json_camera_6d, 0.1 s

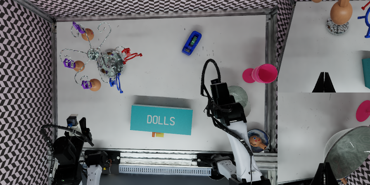R 378 48 901, 38 -9 92, 87 -30 -39, 3. L -244 124 884, 6 -72 69, 100 0 -9, 0. Camera 1071, -10 2 -99
{"right": {"position": [0.378, 0.048, 0.901], "rotation": [-0.307, -0.951, 0.035, 0.871, -0.296, -0.391], "gripper": 0.003}, "left": {"position": [-0.244, 0.124, 0.884], "rotation": [-0.068, -0.694, -0.716, 0.996, -0.002, -0.093], "gripper": 0.000}}

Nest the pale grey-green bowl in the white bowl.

{"right": {"position": [0.414, 0.081, 0.885], "rotation": [-0.188, -0.982, 0.008, 0.887, -0.173, -0.428], "gripper": 0.000}, "left": {"position": [-0.244, 0.124, 0.883], "rotation": [-0.067, -0.693, -0.717, 0.996, -0.001, -0.092], "gripper": 0.000}}
